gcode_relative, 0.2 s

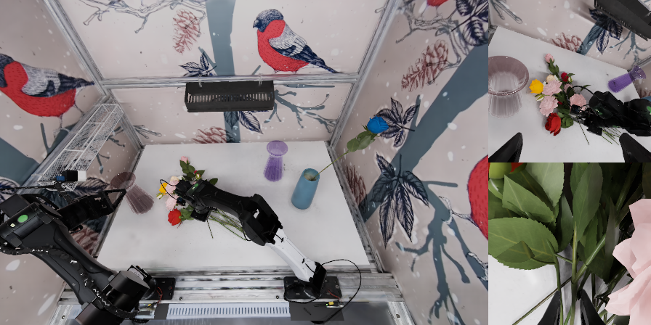R 282 118 36, 15 7 -99, 94 -32 12, 21. L 205 347 336, 82 -33 -47, -9 -88 46, 94. Camera -120 -74 871, 64 1 -77, -1 -100 -2

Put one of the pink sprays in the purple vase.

T1 G91 G1 X-0.2 Y-0.6 Z-2.1 A0.0 B0.0 C0.0 S17.9
T2 G91 G1 X0.0 Y0.0 Z0.0 A0.0 B0.0 C0.0 S93.9
